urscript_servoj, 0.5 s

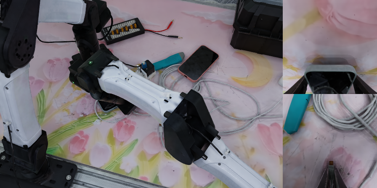R joints 67 166 160 -93 34 106, 272 115 14, 45 -34 -83, -60 -80 1, 8. L joints -7 109 69 -53 4 -51, 312 253 24, -9 -8 -99, 70 -71 0, 74. Camera -126 -15 720, 50 15 -85, 26 -96 -1
servoj([1.1686, 2.8973, 2.7840, -1.6172, 0.6003, 1.8587]) # right
rq_move(231) # right
servoj([-0.1234, 1.8987, 1.1961, -0.9317, 0.0664, -0.8942]) # left
rq_move(41) # left

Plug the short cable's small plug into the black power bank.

servoj([1.1696, 2.9065, 2.8006, -1.6393, 0.6160, 1.8621]) # right
rq_move(255) # right
rq_move(163) # left
